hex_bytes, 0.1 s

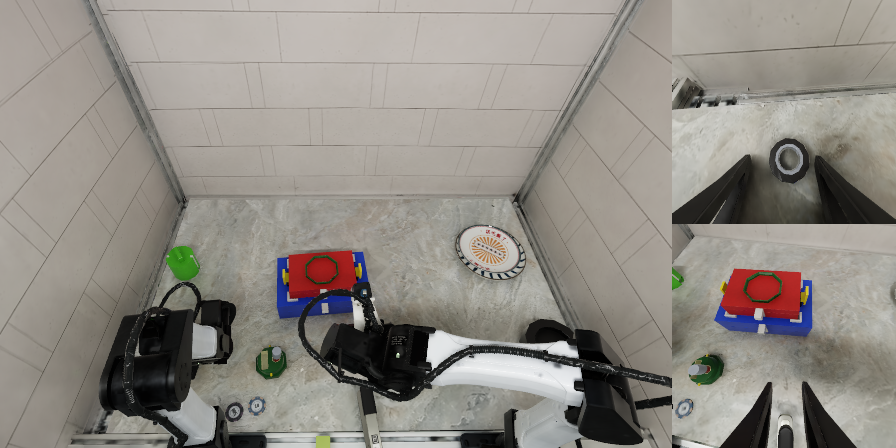R 56 714 325, -13 71 70, 98 0 18, 29. L -401 872 319, -83 55 7, 9 2 100, 67. Camera 886, 1 76 65, 100 -1 0

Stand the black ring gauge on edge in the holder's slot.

800800800800800800B088008008007F67FC7FE3F5
